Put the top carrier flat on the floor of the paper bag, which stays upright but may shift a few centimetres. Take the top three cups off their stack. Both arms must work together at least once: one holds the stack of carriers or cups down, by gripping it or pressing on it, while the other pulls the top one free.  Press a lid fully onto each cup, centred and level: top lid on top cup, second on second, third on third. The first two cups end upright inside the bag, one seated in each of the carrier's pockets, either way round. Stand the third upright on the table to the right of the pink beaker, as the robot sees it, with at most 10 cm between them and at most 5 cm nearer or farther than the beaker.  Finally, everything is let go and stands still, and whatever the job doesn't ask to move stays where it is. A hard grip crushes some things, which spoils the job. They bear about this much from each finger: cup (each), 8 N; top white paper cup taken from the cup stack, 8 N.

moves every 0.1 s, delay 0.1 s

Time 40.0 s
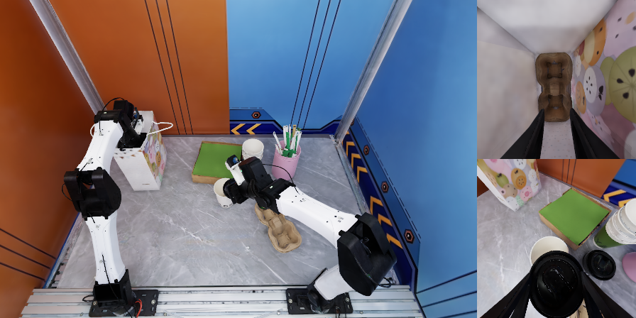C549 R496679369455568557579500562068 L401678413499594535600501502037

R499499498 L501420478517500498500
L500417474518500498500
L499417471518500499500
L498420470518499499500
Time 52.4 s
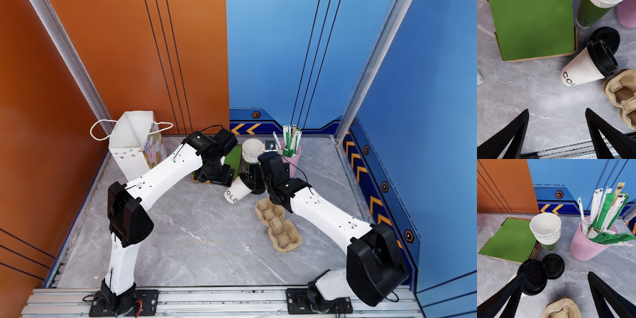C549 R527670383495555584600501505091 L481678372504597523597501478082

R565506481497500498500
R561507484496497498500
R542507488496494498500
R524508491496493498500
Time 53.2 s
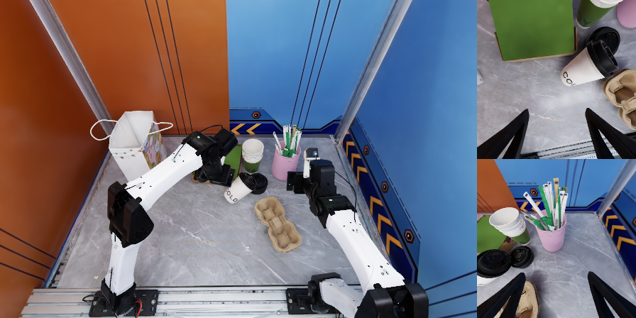C549 R556669375499555583600500501091 L481678372504597523597501478082

R496504500498497500500
R497504500
R498504500
R499503501
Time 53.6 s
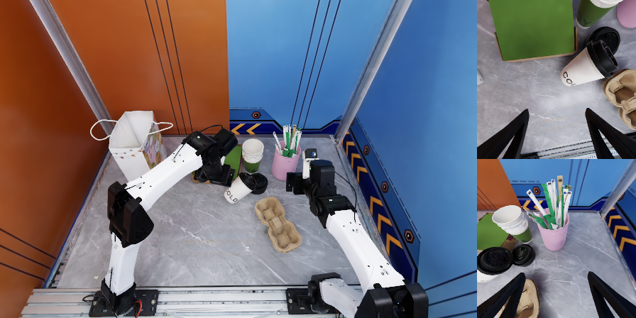C549 R556670374497556583600500503091 L481678372504597523597501478082

R500503501
R500502501
hold
hold
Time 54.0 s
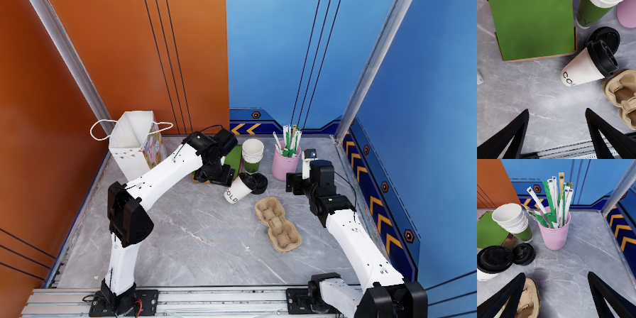C549 R555671374497557582600500504091 L481678372504597523597501478082

L507501503501507499500
L515502507503513498500
L529505513505526496505
L540508519507536494505
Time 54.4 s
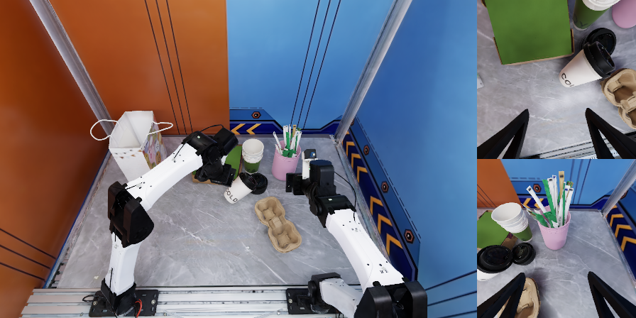C549 R555671374497557582600500504091 L482678373507597525596500472084

L548509522508543493506
L552509522509547492500
L552507522510548492505
L551505520510547492500
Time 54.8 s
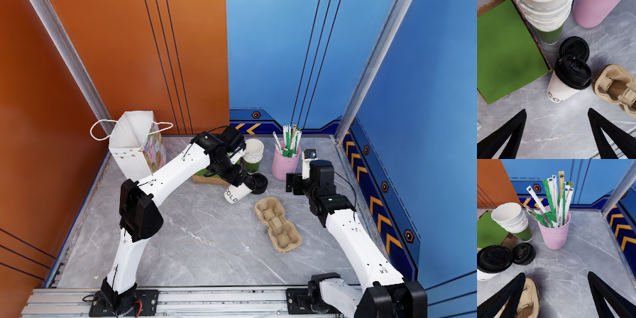C549 R555671374497557582600500504091 L495681380522594525579498439091

L541503514508539493500
L530503508506531494500
L516502501503520496500
L508500499501513497500
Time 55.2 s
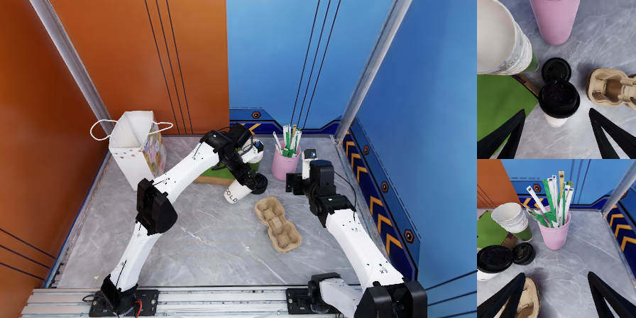C549 R555671374497557582600500504091 L507683384536591522553500415093

L504500499500507498500
L502501500500504498500
L501503500499503499500
L501504500
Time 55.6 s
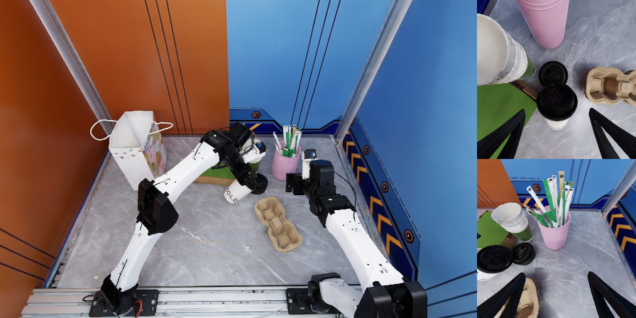C549 R555671374497557582600500504091 L508682384539590521547500412093

L500503500
L500503501
L500502501
L500502500
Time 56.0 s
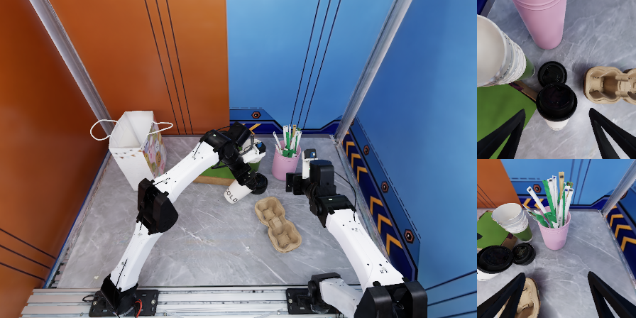C549 R555671374497557582600500504091 L508682384540590520546499411093

hold
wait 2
L503503501
L505507502
L509514505
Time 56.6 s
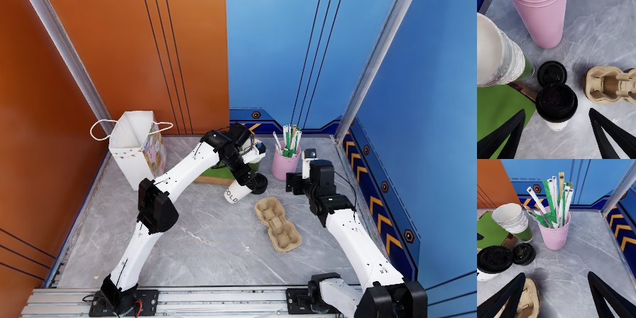C549 R555671374497557582600500504091 L508683384540590519545499411093

L513521506
L514522506
L514518506
L513514505
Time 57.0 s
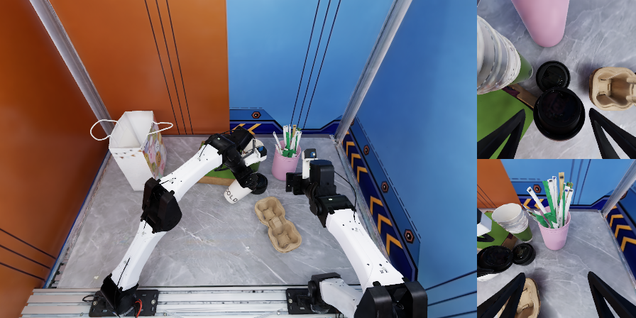C549 R555671374497557582600500504091 L510690386539590518545498411093

L513512504
L511509502
L509507501
L507504500
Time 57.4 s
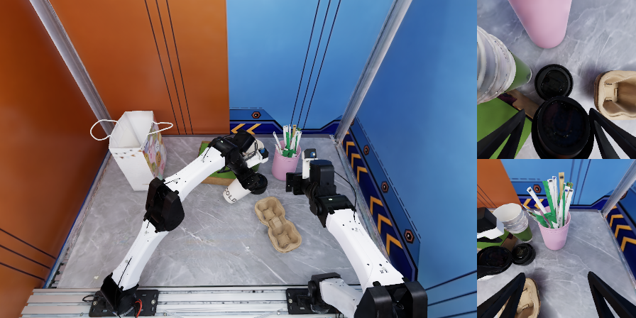C549 R555671374496557582600500504091 L512694388540590519545499411093

L505502500
L505501499
L505501498
L504501498
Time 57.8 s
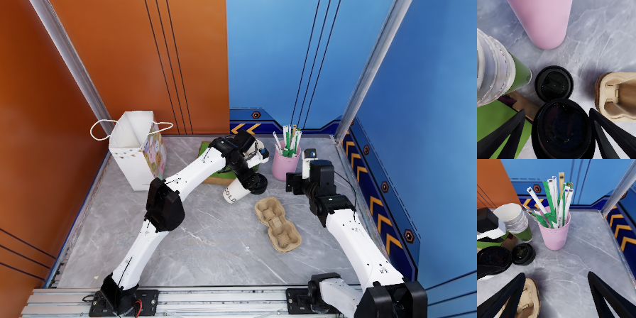C549 R555671374496557582600500504091 L513694388540590519545499411093

L504501498
L504501499501499500495
L502502499501499501495
L500502500500499501490
L498502500500499501490
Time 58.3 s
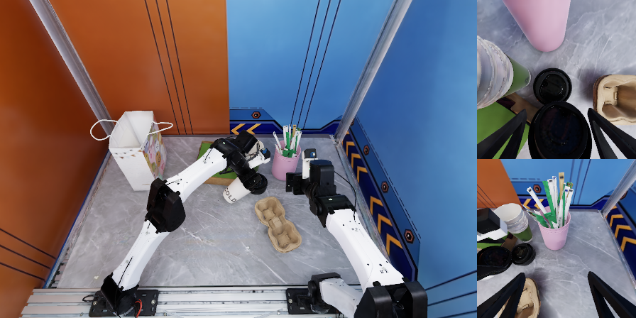C549 R555671374496557582600500504091 L514694388540589520545499411087

L498502500499499501490
L498502500499499501490
L499501500500500500490
L499500500500500500490
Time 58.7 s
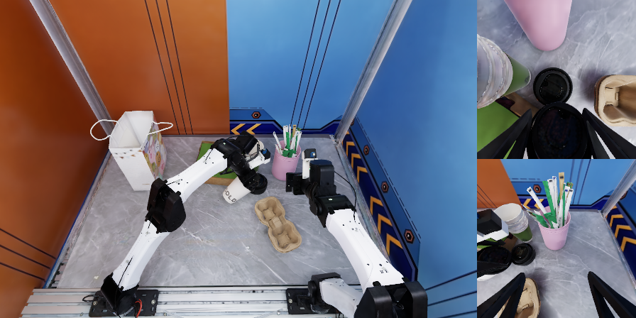C549 R555671374496557582600500504091 L514695388540590520546500411072

L499499500500500500490
L499498500500500500490
L499498499500500500495
L499497499500500500495
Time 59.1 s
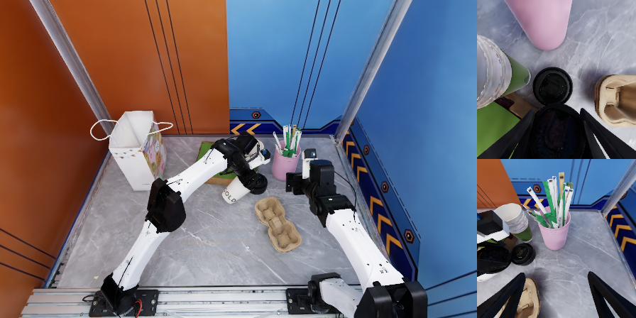C549 R555671374496557582600500504091 L514695388539590520546500411066

L499498499500500500495
L499498500500500500505
L499498499
L500498499
L500498499
L499498499
L498496499501500498500
L496494498502500496500
L493490495504500492500
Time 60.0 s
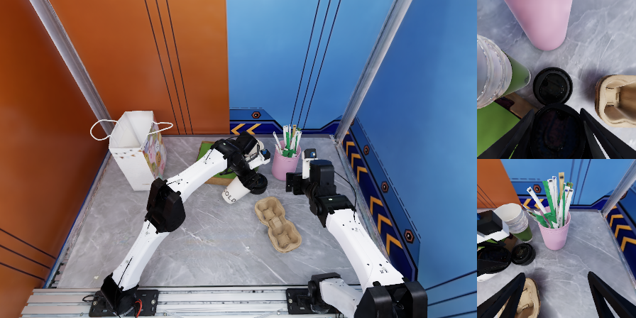C549 R555671374496557582600500504091 L514695388540589521546500411066

L492486495505501489500
L491484495506501485500
L491480500508500482500
L490479501510500480500
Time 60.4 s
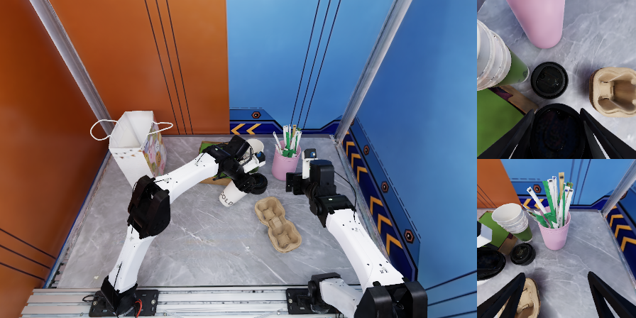C549 R555671374496557582600500504091 L510693383547585524546500411066

L491478501510500479500
L491478501511500478500
L490478500511501477500
L489480499512501476500
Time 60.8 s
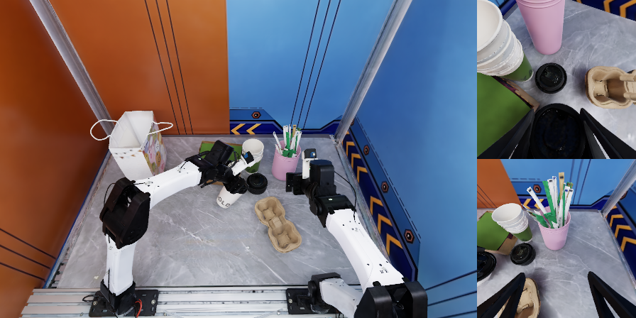C549 R555671374496557582600500504091 L504689381560574530546499411066

L488481498513501476500
L488482497513501476500
L488484497513501476500
L488487497513501477500
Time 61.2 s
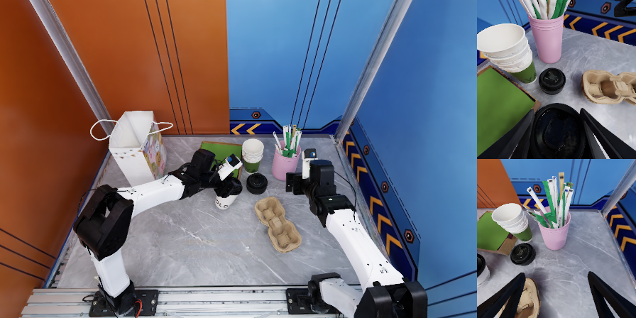C549 R555671374496557582600500504091 L498686378574556538547498412066

L488489496513502477500
L489492496512502479500
L489495495511502480500
L491497496509501484500
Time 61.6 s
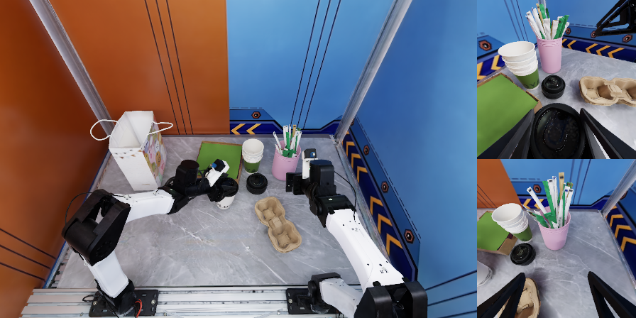C549 R555671374496557582600500504091 L493685376583535543547497412066

L494499497507501488500
L498501500505501492500
L499503501503501495500
L499503502502501497500
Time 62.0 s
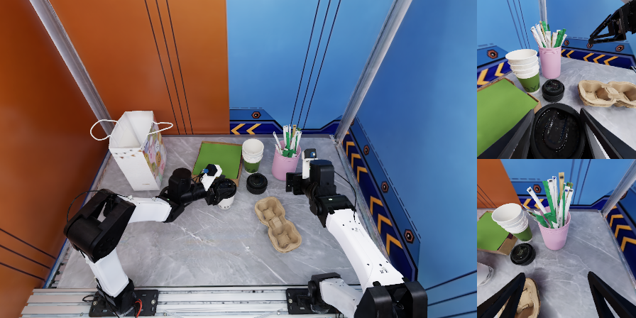C549 R555671374496557582600500504091 L491685375586523544546498411066

L499503502
L499503501
L499503501
L499503501
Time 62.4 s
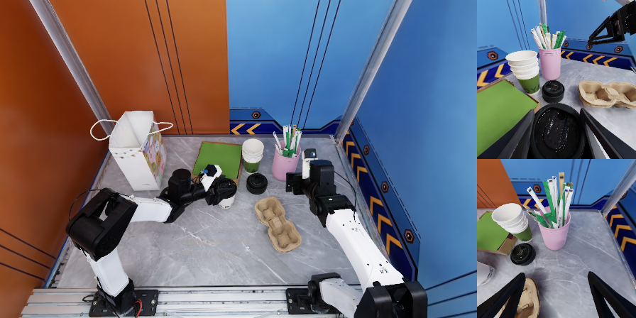C549 R555671374496557582600500504091 L491685375587522544546498411066

L499503501
L499502501
L499502501
L499502500
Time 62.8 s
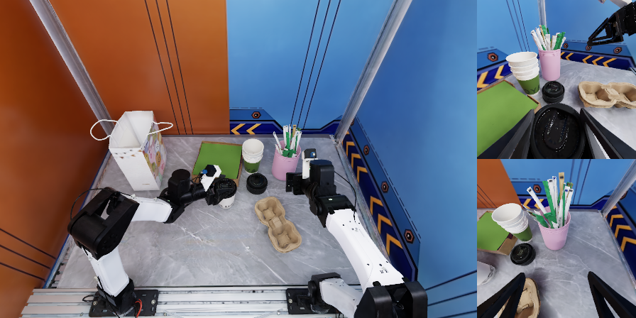C549 R555671374496557582600500504091 L491685375588520544545498411066

L499502500
L499502500
L499502500
L499502500
L499502500
L499502500
L500502500
L500503500
L500504500
L500504500
L500505500
L500505500499500500529
L500505500499500500528
